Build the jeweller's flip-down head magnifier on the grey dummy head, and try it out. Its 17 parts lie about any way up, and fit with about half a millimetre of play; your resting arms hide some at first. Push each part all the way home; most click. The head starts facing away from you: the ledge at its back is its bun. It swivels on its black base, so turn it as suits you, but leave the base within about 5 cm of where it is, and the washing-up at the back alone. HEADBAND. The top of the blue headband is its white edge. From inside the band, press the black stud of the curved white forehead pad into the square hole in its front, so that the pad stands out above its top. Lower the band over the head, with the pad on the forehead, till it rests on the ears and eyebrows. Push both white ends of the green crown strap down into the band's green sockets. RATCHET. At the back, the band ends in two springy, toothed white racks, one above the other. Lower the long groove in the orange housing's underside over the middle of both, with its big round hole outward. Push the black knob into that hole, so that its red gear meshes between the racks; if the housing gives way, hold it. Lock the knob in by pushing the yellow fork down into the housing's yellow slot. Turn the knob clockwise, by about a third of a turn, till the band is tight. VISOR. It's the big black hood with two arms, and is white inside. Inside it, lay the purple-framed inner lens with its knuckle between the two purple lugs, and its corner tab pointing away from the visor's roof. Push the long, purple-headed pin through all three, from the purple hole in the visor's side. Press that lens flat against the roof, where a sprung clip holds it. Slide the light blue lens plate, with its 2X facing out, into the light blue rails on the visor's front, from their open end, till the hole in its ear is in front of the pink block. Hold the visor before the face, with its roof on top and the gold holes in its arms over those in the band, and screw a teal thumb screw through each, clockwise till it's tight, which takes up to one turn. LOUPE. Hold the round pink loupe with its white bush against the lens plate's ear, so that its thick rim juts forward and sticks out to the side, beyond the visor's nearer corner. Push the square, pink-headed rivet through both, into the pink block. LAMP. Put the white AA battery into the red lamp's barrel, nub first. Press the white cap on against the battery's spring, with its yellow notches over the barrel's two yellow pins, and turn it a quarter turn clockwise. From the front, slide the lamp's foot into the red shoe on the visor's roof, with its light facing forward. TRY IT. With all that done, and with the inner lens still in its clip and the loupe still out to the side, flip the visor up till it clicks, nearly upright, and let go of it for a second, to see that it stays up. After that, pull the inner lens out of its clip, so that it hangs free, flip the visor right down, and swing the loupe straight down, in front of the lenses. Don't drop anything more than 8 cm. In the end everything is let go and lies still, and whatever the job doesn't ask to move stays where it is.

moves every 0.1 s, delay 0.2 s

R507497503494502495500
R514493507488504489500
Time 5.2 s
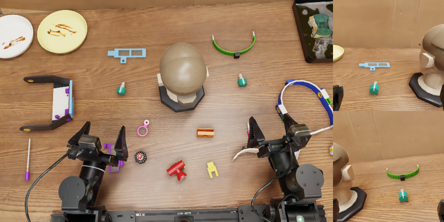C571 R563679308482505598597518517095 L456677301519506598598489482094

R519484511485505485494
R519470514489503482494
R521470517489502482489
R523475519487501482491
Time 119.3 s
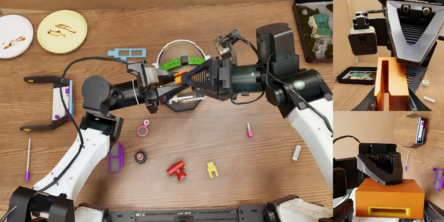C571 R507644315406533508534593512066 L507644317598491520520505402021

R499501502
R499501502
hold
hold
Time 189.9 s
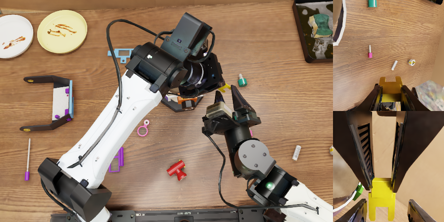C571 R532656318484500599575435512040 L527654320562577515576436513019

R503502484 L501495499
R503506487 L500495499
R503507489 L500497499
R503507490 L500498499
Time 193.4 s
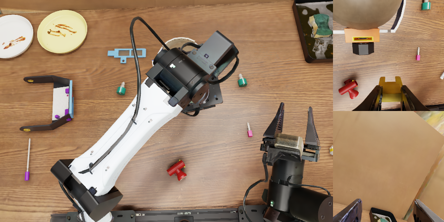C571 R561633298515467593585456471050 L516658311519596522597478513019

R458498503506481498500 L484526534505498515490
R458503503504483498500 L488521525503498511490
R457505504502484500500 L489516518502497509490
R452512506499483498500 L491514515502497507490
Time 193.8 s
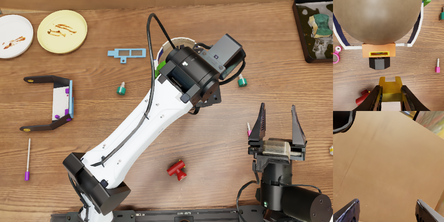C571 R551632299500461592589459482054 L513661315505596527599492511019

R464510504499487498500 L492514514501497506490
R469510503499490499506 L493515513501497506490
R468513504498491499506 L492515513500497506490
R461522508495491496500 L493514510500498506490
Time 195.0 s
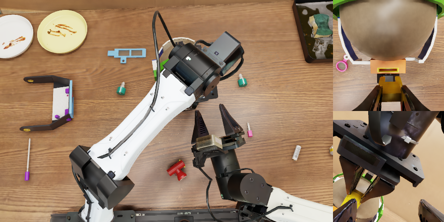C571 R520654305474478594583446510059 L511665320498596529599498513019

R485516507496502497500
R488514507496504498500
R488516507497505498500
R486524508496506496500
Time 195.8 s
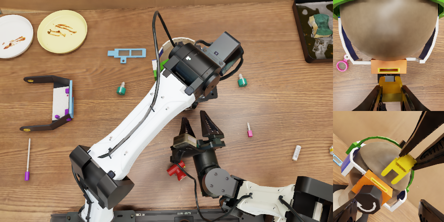C571 R513676308479495598573433512059 L510665320498596529599499513019

R495507504499504499500
R495504504500504500500
R494502504500503501500
R494502504500503501500
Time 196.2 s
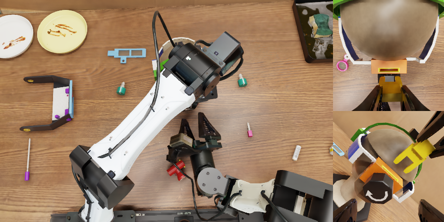C571 R513681309483498599570429511059 L510665320498596529599499513019

R494501504500502501500
R494501504500502501500
R493501504500502501500
R493499504
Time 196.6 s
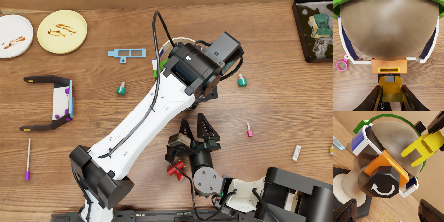C571 R513684309485500599568427510059 L510665320497596529599499513019

R493496503
R494495503501501503500
R494494503501500503500
R494494503501500503500
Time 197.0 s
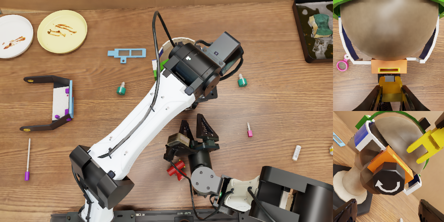C571 R513686310487501599567426510059 L510665320497596529599499513019

R493494503501500503500
R495495502
R497498501
hold
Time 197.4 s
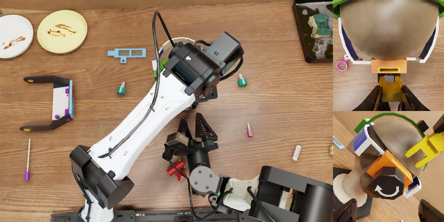C571 R512685310487500599568428509059 L510665320498596529599499513019

hold
hold
hold
R499499506
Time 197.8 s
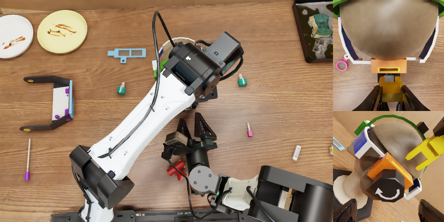C571 R511685310487500599569428509059 L510665320498596529599499513019

R498499511
R497500514
R498501514
R497502512
R497501511
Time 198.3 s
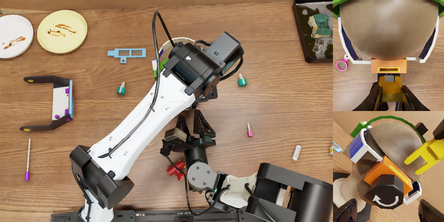C571 R511684312489499599570429508059 L510665320498596529599499513019

R497501511
R497501511
R497502509
R497502506
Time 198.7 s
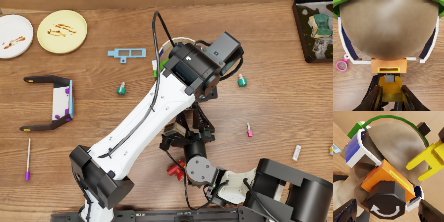C571 R510684316489499599570429508059 L510665320498596529599499513019

R498502503
R499501503
R499502502
R500502502
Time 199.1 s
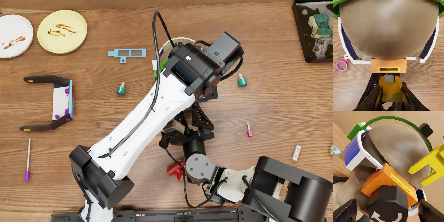C571 R510684317488500599570429508059 L510665320498596529599499513019

R500501502
hold
hold
hold
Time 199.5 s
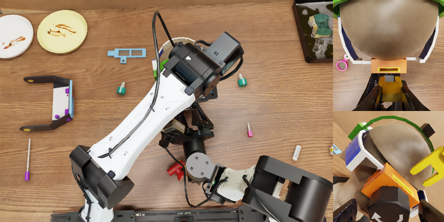C571 R510684318487500599570429509059 L510665320498596529599499513019

hold
hold
R501500500501501499493
R501500500501501499493
R500500500501501499486
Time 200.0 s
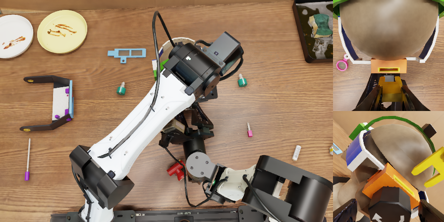C571 R510684318487500599569429509058 L510665320498596529599499513019

R500500500500501500486
R500500500500500501486
R500500499500500501486
R499502499500499500486
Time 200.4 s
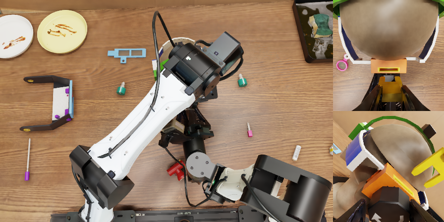C571 R510684318487500599569428509042 L510665320498596529599499513019

R499502499500499500486
R499502499500499500493
R499502499499499499493
R499502499499499499493
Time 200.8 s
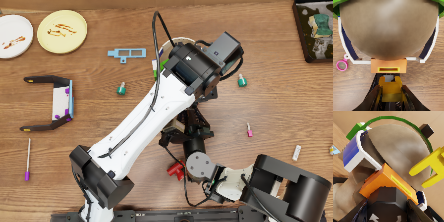C571 R510684318488499599569428508036 L510665320498596529599499513019

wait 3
L499501502500501499490
L498503504
L498502505500502498490
L499499503501502498490
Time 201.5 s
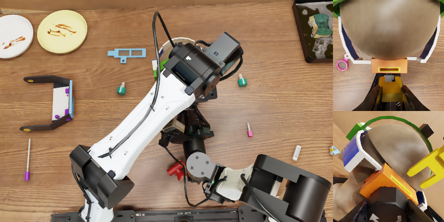C571 R510684318488499599569428508036 L510666320497596528599499513019

L501496501501502498490
L501494500502502498490
L502492501502502497490
L501492501502502498490
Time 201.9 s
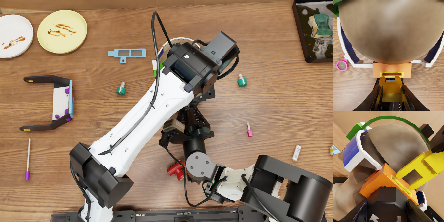C571 R510684318488499599569428508036 L509668321497596527599499514019

L500492500502502498490
L500492500502501498490
L500492500
L499493499
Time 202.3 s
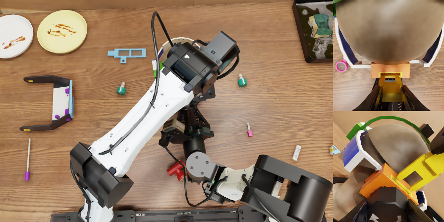C571 R510684318488499599569428508036 L510668321498596527599499512019

L499495500
L500497500
hold
hold
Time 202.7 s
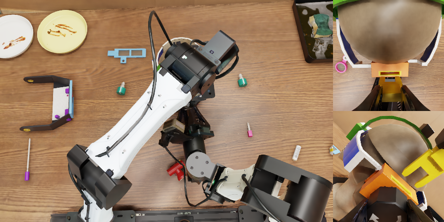C571 R510684318488499599569428508036 L510667321499596528599497512019

hold
L501502501
L501504501501500501490
L501506500
L499508499
L498507499
L498504499
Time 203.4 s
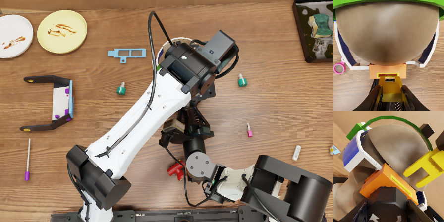C571 R510684318488499599569428508036 L510667321500596529599496512019

L498503499
L499502499
L499503499
L499503499
L499502499
hold
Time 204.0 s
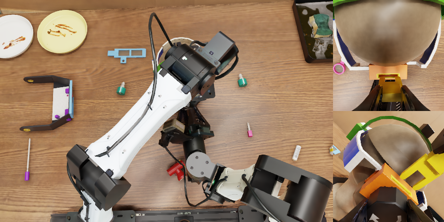C571 R510684318488499599569429508036 L510668321500596529599497512019

hold
hold
hold
hold
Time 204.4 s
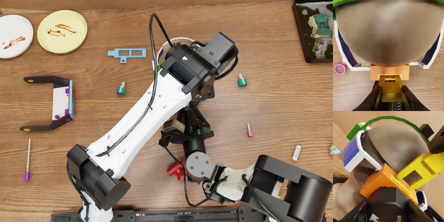C571 R510684318488499599569429508036 L510668321499596529599498512019

hold
L500501499
L501502498500501499490
L501502498
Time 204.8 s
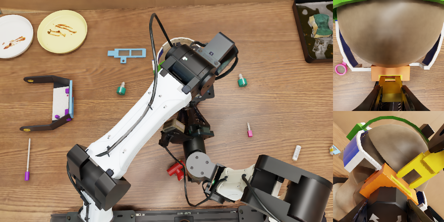C571 R510684318488499599569429508036 L509668321498596529599498512019

hold
L502499499
L502500500
L502500500
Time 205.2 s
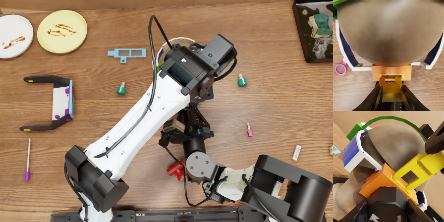C571 R510684318488499599569429508036 L509669321499596529599498512019

L502500500
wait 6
L502502499
L503505499
L501507499
L500508497
L500507497
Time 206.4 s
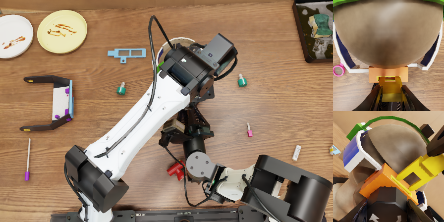C571 R510684318488499599569429508036 L510669322500595530599496512019

L500507497
L500507497
L500507497
L500507497
L500507497
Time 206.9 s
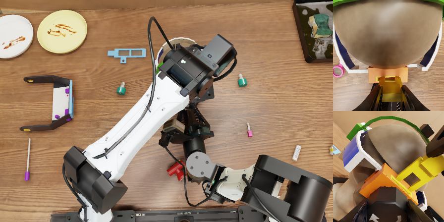C571 R510684318488499599569429508036 L510669322501595531599495512019

L500507498
L500507498
L500507498
L500502499499500501490
L501497500500500499490
L500493498499500500490
L499489497498501502490
L501489498
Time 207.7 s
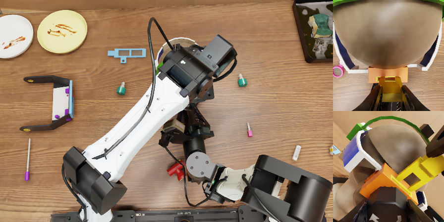C571 R510684318488499599570429508036 L510669321501595531599496512019

L506490505
L506495506
L505495506
L505495506
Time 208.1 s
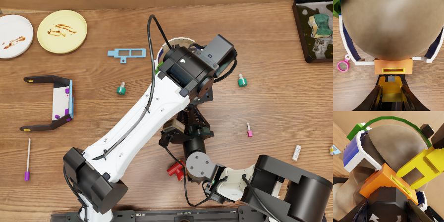C571 R510684318488499599570429508036 L509668319498596528599498511019

L505494505
L503496504
L502498502
hold
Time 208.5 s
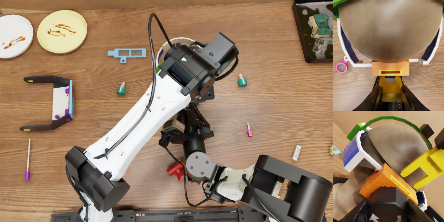C571 R510684318488499599570429508036 L509667320499596529599497511019

hold
hold
hold
L499501501500499500490
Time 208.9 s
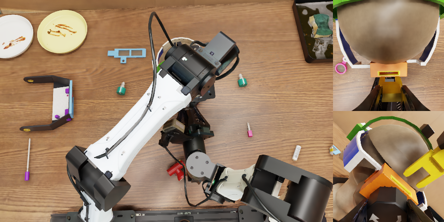C571 R510684318488499599570429508036 L510666321500596529599497511019

L498503501
L498506501
L498508501
L497508501
L496506499
L496505499
L496504499
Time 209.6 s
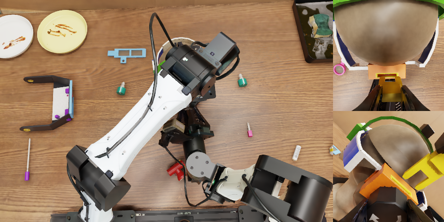C571 R510684318488499599570429508036 L510667321500595530599497511019

L496504499
L497502500
L497499500
L497498500
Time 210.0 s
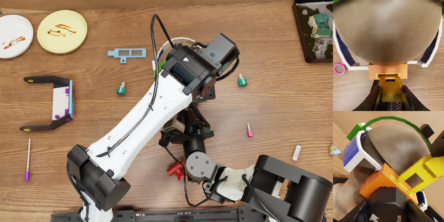C571 R510684318488499599570429508036 L510669321499596529599498511019

L498497500
L498496500
L499496500
L499496500
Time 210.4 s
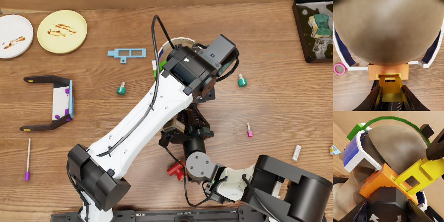C571 R510684318488499599570429508036 L510669321499596528599498511019

L499496500
L499497500
hold
hold
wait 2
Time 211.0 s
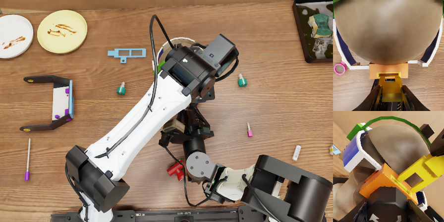C571 R510684318488499599570429508036 L510668321499596529599497511019

L499501501499499500490
L499501502
L499501502
L499501502
L499501502
L499501502
L499501502
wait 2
L502501501
L502501501
L502502501
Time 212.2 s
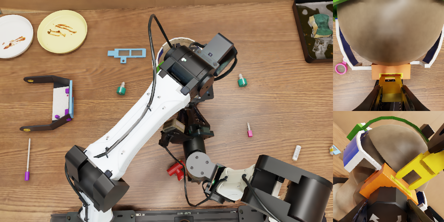C571 R510684318488499599570429508037 L509668321499596529599497511019

L501503500
L501503500
L501503500
L501503500
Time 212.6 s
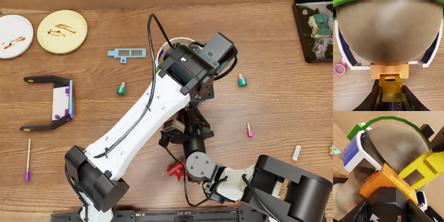C571 R510684318488499599570429508037 L510668321500596529599497511019

L500503500
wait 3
L500503500
L500506501
L499508501
L498510499
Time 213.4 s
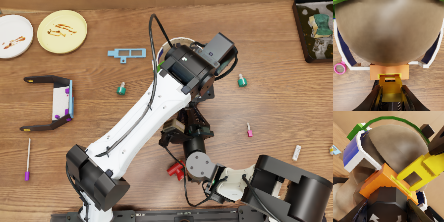C571 R510684318488499599570429508037 L510668321499596529599497512019

L497508498
L497507498
L497507499
L497507499
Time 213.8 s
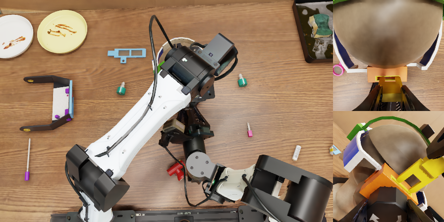C571 R510684318488499599570429508037 L510669322500596529599496512019

L497507499
L497507498
L497507499
L497507499
L499502499499500501490
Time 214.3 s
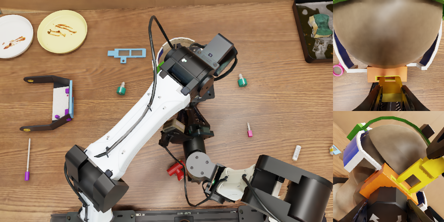C571 R510684318488499599569429508037 L510669322501596530599496512019

L500498500500500499490
L499493499499500500490
L497489498498500502490
L499489500
L502492503
L501496502
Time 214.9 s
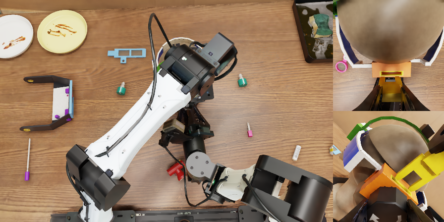C571 R510684318488499599569429508037 L509668320499596527599498512019

L500497502
L500496502
L500497502
L500498501
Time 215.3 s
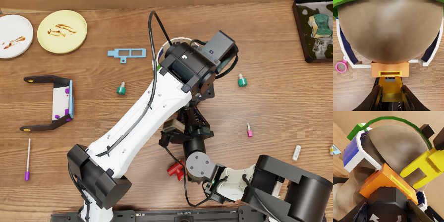C571 R510684318488499599569429508037 L509667321499596527599498512019

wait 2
L500502500500499500490
L500504500499499500490
L500506500
L500508500
L500507500
L499508499
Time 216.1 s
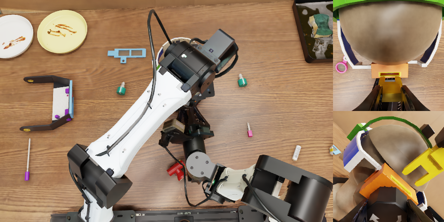C571 R510684318488499599569429508036 L509666321499596528599497512019

L499508498
L499508498
L499507498
L499507498
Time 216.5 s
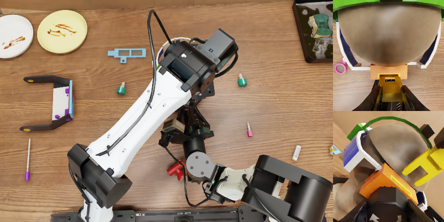C571 R510684318488499599569429508036 L510667322500596528599497512019

L499504498
hold
hold
hold
